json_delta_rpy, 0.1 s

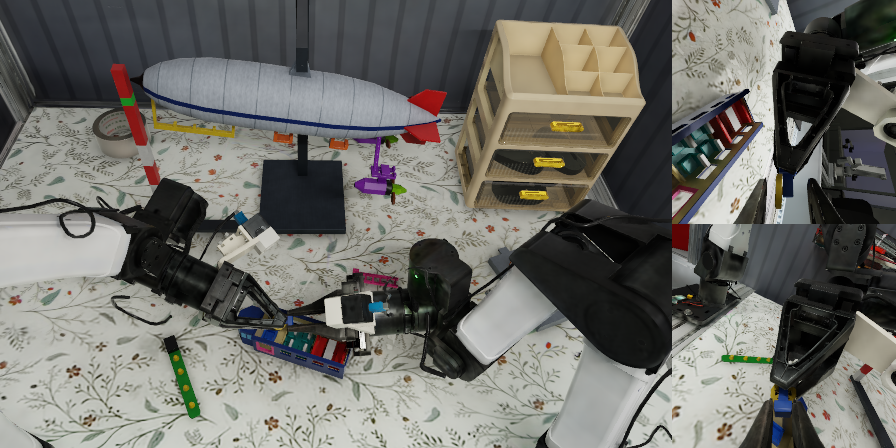R 191 10 111, -4 99 -10, 91 8 41, 11. L 190 41 114, -30 -89 -33, -37 -21 91, 27. Camera -122 2 696, 63 -6 -78, -4 -100 5

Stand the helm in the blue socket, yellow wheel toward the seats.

{"right": {"position": {"x": 0.0, "y": 0.0, "z": 1.9}, "rotation": {"roll": 0.5, "pitch": -0.5, "yaw": 0.2}, "grip": 0.03}, "left": {"position": {"x": -0.1, "y": 5.2, "z": 1.3}, "rotation": {"roll": 0.1, "pitch": 0.2, "yaw": -0.2}, "grip": 0.32}}
